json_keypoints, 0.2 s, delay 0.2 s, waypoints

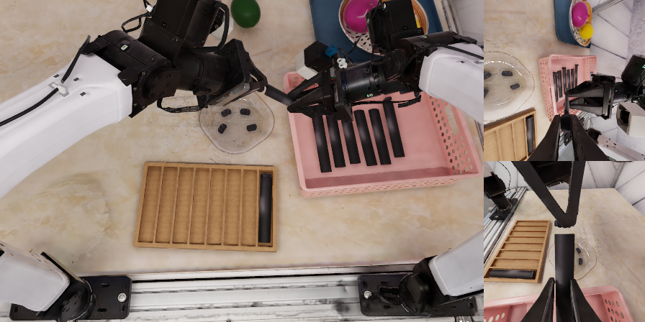R 323 -89 149, 0 86 -51, 100 -1 -1, 20. L 326 -17 198, 27 -71 -66, 2 -68 74, 11. Camera -5 16 710, 36 -2 -93, -1 -100 1
{"right": {"points": [322.3, -191.9, 210.8, 302.7, -88.7, 149.5, 342.7, -89.1, 149.0]}, "left": {"points": [294.0, 67.8, 277.2, 326.3, -27.3, 209.7, 325.8, -6.6, 187.2]}}

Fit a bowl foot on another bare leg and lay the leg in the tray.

{"right": {"points": [323.1, -183.8, 226.0, 310.1, -75.6, 174.6, 330.1, -74.7, 175.5]}, "left": {"points": [286.2, 56.5, 255.7, 313.0, -34.7, 181.7, 312.4, -20.9, 167.2]}}
